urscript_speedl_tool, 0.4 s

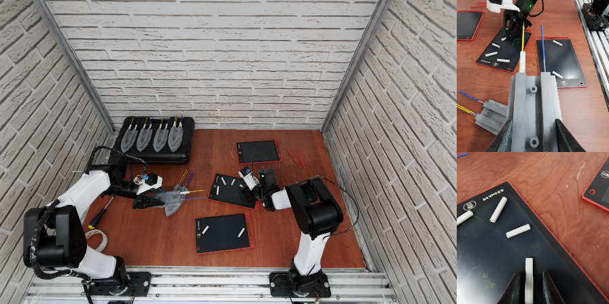R 81 891 513, -50 66 56, 75 0 66, 22. L -240 755 392, 81 58 5, 7 -1 -100, 42. Camera 910, 1 78 63, 100 -1 0

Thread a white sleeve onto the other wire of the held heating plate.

speedl(in_tool([-0.005, 0.005, 0.002, -0.01, 0.01, 0.01]), a=5) # right
rq_move(224) # right
speedl(in_tool([0.000, 0.000, 0.000, 0.00, 0.00, 0.00]), a=5) # left
rq_move(255) # left
